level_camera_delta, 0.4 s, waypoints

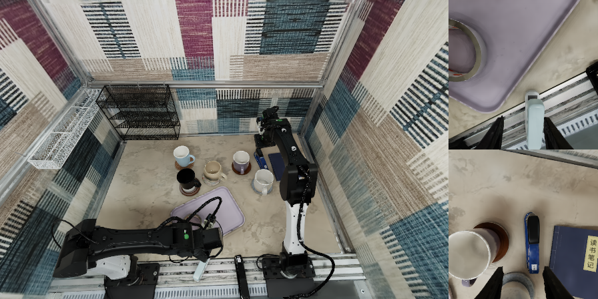R 180 734 628, -10 91 39, 97 1 23, 43. L -94 804 169, 11 98 16, 89 -2 -45, 43. Camera 901, -1 78 63, 100 1 0

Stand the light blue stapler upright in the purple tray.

R500500500500500500501 L496502447488497509501
